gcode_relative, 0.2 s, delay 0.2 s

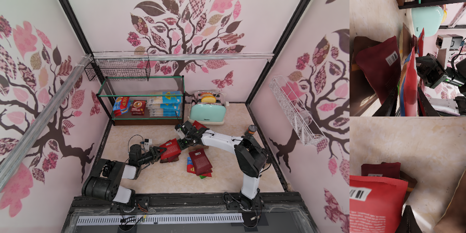R 314 28 70, 23 43 -87, 56 -80 -24, 0. L 263 127 91, 46 -85 -24, 9 -23 97, 29. Camera -123 61 883, 64 0 -77, -2 -100 -1

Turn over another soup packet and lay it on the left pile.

T1 G91 G1 X-5.4 Y-9.4 Z25.2 A-1.7 B1.1 C0.1 S0.0
T2 G91 G1 X-2.1 Y9.0 Z9.6 A0.7 B2.8 C0.6 S25.0
